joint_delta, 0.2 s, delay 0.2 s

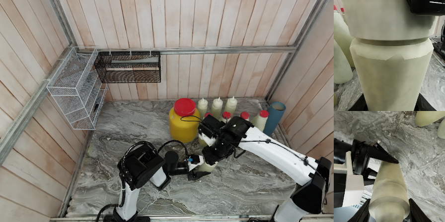R joints 50 97 96 -80 2 19, 221 -56 201, 10 10 -99, 50 -86 -3, 55. L joints -41 113 28 77 41 11, 231 -44 98, 13 -99 -10, -99 -12 -10, 57. Camera -139 101 911, 66 4 -75, 3 -100 -3

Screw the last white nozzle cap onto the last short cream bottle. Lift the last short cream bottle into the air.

R500497508505489537515 L502512493451491496459
